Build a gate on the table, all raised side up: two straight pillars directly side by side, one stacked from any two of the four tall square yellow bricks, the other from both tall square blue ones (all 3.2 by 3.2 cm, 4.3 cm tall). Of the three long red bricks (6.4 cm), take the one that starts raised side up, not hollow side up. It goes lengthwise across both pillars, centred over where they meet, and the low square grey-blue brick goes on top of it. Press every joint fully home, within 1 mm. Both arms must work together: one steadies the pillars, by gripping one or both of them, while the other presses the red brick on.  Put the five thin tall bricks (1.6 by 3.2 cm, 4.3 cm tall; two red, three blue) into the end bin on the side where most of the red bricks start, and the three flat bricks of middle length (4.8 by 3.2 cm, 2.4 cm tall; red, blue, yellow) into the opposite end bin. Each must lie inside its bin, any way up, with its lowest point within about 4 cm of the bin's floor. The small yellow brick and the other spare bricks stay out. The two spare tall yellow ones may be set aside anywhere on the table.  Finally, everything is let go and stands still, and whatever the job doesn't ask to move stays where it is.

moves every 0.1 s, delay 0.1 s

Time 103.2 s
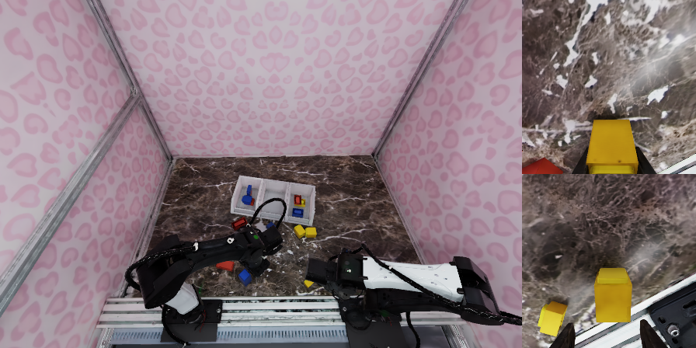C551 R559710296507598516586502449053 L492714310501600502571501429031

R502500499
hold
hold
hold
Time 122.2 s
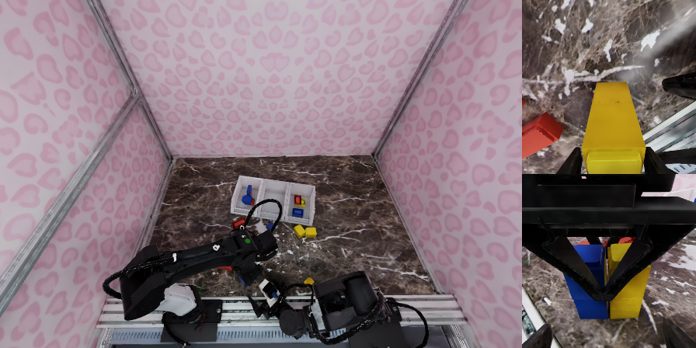C551 R493712296430520568570501572090 L485705303497600498570501429049

L490449509501491498538
L469453517499479500521
L450462523496468502500
L439490524494462504500
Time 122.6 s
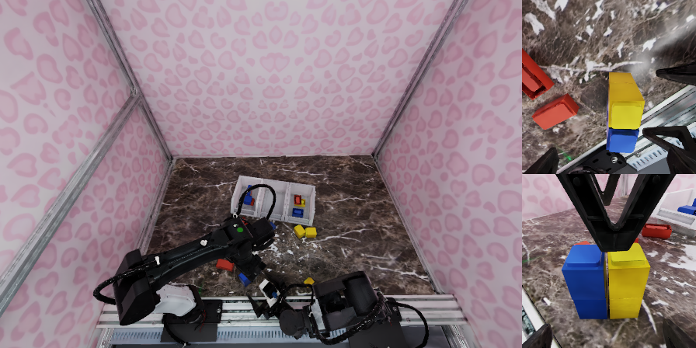C551 R493712296430520568570501572090 L480692309500600499582499442087

L440511522493463503500
L458534514493474503500
L474548510494483502500
L493543508498493500500
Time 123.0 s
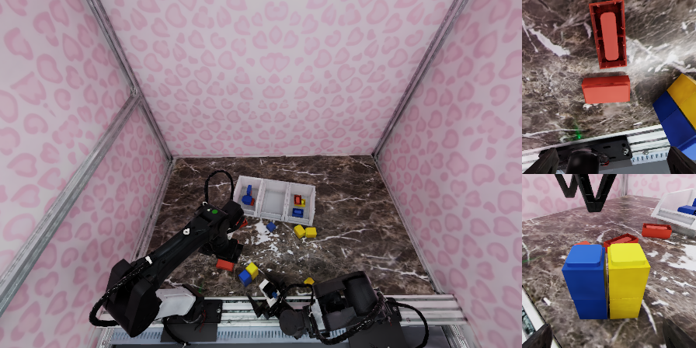C551 R493712296430520568570501572090 L462700313495599488597502475087

L502534511500497499500
L506520513503499497500
L505513511503499497500
L503507508503499498500
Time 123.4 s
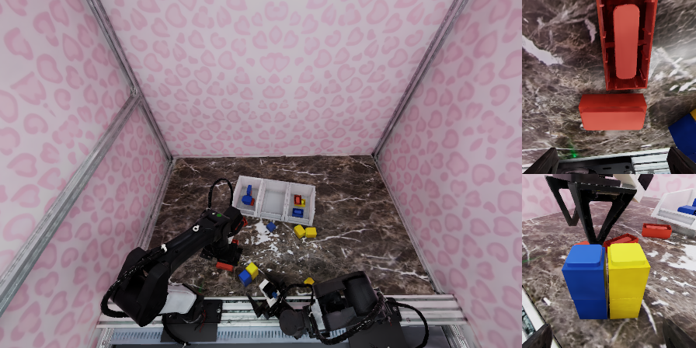C551 R493712296430520568570501572090 L462709314495599486597501476087

L501504505
L500502504
L500502503
L500501503
